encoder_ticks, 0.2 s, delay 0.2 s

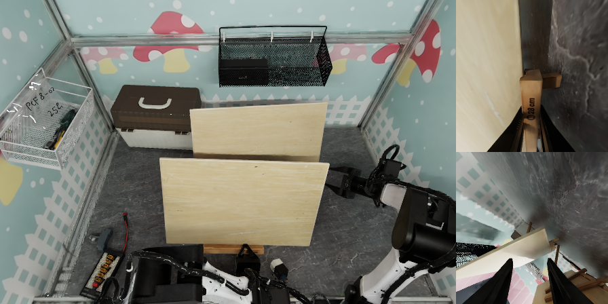R joints -22 101 52 -3 -59 86, 401 -313 109, 60 67 -43, -72 24 -65, 52. L joints -89 114 58 -26 -66 9, 164 -13 52, 91 1 -40, -41 4 -91, 21. Camera -122 44 880, 64 0 -77, 0 -100 0
1796,3200,2643,2009,1381,3028,52,1033,3350,2703,1747,1300,2150,21

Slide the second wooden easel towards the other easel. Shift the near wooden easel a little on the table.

1795,3216,2646,1986,1362,3020,51,1037,3358,2714,1781,1307,2165,10
